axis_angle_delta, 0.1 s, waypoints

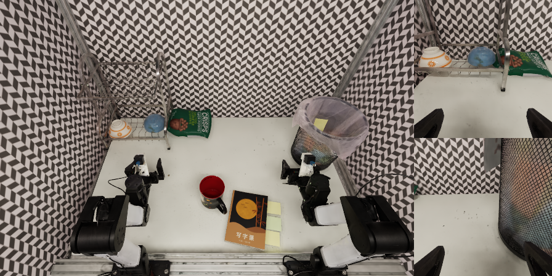R 376 -295 117, 98 2 -18, 2 -100 -1, 91. L 375 320 125, 99 5 -13, 6 -100 0, 91. Camera -115 69 877, 63 1 -77, 0 -100 -1

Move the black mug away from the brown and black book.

left position: -0.1 -0.2 0.0
